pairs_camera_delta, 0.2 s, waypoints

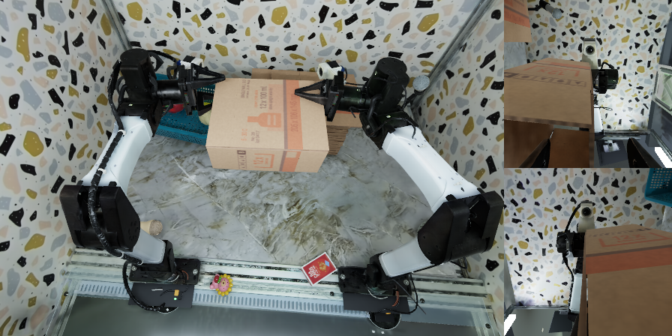R 113 -176 642, -99 -14 8, 0 52 86, 2. L -76 -189 651, 99 -9 6, 1 -53 -85, 59. Camera 859, 1 -52 -86

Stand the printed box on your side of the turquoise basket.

R: rotation rx=+0.1 ry=+0.0 rz=+0.0 grip=-2 | L: position x=+0 y=+0 z=-4 rotation rx=+1.5 ry=+0.6 rz=+0.8 grip=+1
